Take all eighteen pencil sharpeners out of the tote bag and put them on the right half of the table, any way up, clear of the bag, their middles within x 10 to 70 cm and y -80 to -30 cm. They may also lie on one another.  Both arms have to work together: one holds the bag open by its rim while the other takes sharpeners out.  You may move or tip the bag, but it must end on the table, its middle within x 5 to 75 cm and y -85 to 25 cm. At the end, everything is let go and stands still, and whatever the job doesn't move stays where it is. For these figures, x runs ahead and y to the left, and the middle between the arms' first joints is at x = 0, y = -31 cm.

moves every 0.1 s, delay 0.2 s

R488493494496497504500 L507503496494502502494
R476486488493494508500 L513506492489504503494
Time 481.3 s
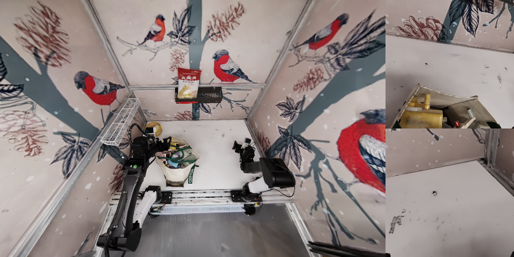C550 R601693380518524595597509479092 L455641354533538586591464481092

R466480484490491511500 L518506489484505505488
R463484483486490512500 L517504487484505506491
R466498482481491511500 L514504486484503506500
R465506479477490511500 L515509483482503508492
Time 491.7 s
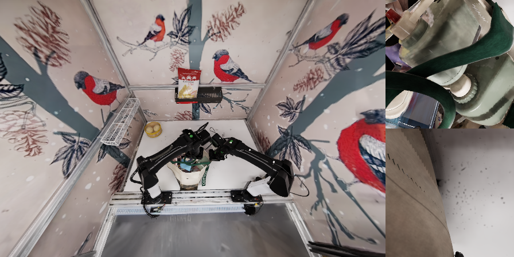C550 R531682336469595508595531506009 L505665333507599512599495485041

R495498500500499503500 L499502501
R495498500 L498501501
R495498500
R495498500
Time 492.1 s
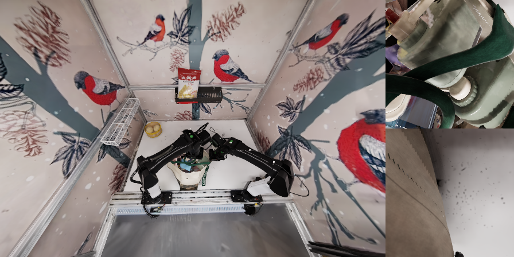C550 R531682336469595508595531507009 L505666333507599512599494486041

R495498500 L499498500
R495498500 L499497500
R495498500 L499497500
R495498500 L499498500
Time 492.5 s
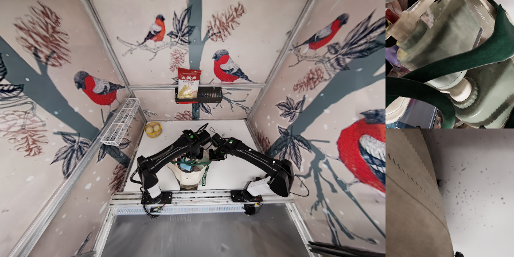C550 R531682336469595508595531507009 L505667333507599512599495486041

R496498500 L499498500
R496498500
R496498500
R496498500
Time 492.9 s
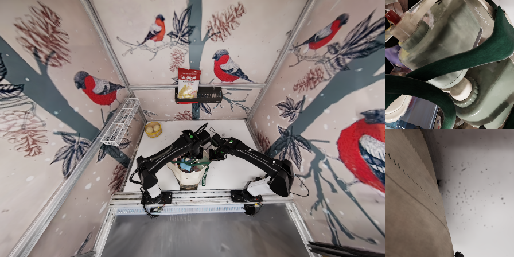C550 R531682336469595508595531507009 L504666333507599513599495486041

R496498500
R496498500
R496498500
R496498500
R496498500
R496498500
R495498500501499506500 L501515501498499496500
R495498500501499510500 L502529501496498493500
R495498500501499510500 L504529501496498493500
R495498499501500509500 L509519504498499493500
R495497499501500506500 L513506505500500493500
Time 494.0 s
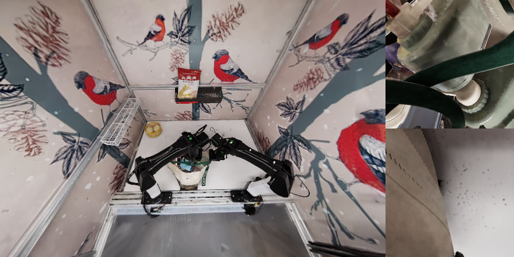C550 R531682336466594508594533508009 L503672332507599511599494488041

R495497499501500505500 L510502503500501494500
R496497499501500505500 L507501501499501496500
R496497499501500505500 L504501500499500497500
R496497499501500505500 L503502499498500497495
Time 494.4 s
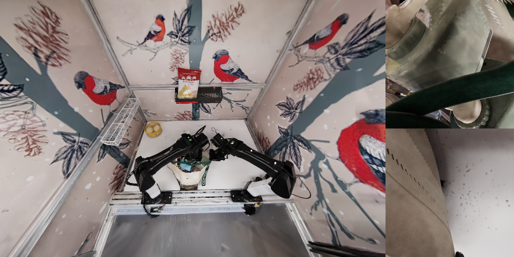C550 R531682336464593509593535508009 L504674333511599511599490488041

R496497499501500505500 L503502499498500498495
R496498499501500505500 L502501499499501498490
R496498499501500505500 L502500499499501499490
R496498499501500505500 L501501500500501499490
